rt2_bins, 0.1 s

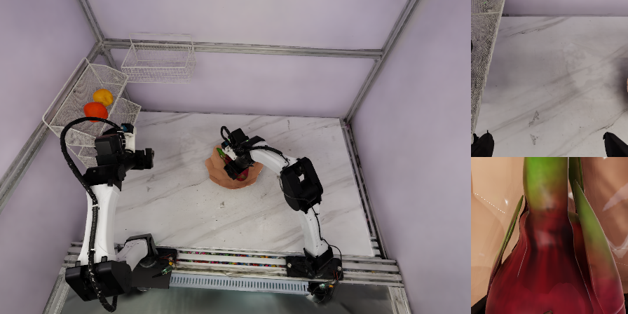R 382 -5 50, 20 21 -96, 74 -68 0, 92. L 295 342 262, 76 0 -66, 0 -100 0, 88. Camera -182 -20 975, 56 2 -83, 5 -100 1

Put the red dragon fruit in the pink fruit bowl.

0 128 127 131 128 128 128 0 128 128 128 128 128 128 8
